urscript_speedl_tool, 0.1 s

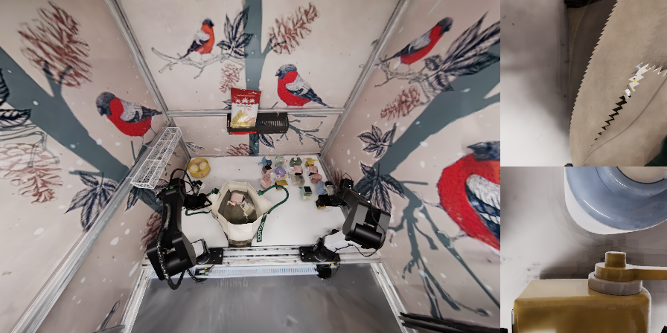R 479 831 405, -1 95 32, 100 1 2, 90. L -227 710 337, 53 80 26, 84 -54 -3, 10. Camera 884, 0 76 65, 100 0 0

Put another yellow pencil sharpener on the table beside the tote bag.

speedl(in_tool([0.024, -0.021, -0.161, 0.00, 0.00, 0.00]), a=5) # right
rq_move(0) # right
speedl(in_tool([0.000, 0.000, 0.000, 0.00, 0.00, 0.00]), a=5) # left
rq_move(241) # left
